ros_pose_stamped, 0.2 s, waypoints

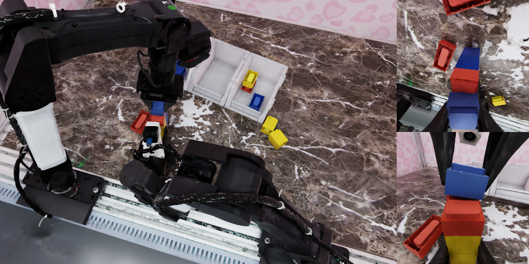R 192 112 46, 96 24 -13, 24 -97 0, 31. L 224 117 120, -20 14 -97, 24 -95 -18, 31. Camera -93 -75 714, 42 11 -90, 27 -96 1
right_pose: {position: {x: 0.1921, y: 0.1125, z: 0.0464}, orientation: {x: -0.747, y: -0.094, z: -0.653, w: 0.080}}
right_gripper: {position: 0.0313}
left_pose: {position: {x: 0.2245, y: 0.1171, z: 0.1199}, orientation: {x: -0.984, y: -0.128, z: 0.090, w: 0.080}}
left_gripper: {position: 0.0312}

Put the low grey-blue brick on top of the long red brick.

right_pose: {position: {x: 0.1922, y: 0.1128, z: 0.0455}, orientation: {x: -0.748, y: -0.099, z: -0.651, w: 0.082}}
right_gripper: {position: 0.0218}
left_pose: {position: {x: 0.2092, y: 0.1277, z: 0.1175}, orientation: {x: -0.980, y: -0.122, z: 0.118, w: 0.102}}
left_gripper: {position: 0.0000}
